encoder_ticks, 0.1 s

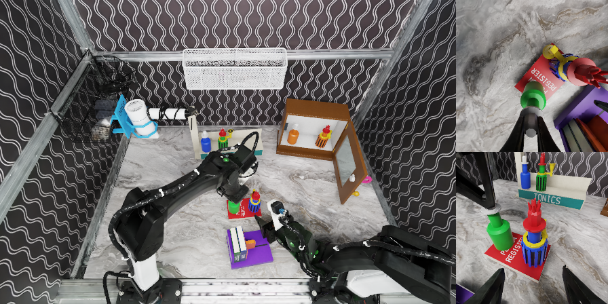R joints 57 78 9 49 25 10, 234 -75 91, 81 49 -32, 51 -86 -1, 64. L joints -45 103 88 -60 -2 0, 285 35 136, 20 -13 -97, -69 -72 -4, 15. Camera -122 51 888, 62 1 -78, 0 -100 -1
2696,2941,2146,2602,2333,2158,64,1535,3224,3047,1363,2021,2046,15

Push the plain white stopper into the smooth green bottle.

2696,2941,2146,2602,2333,2158,64,1537,3237,3045,1350,2024,2048,0
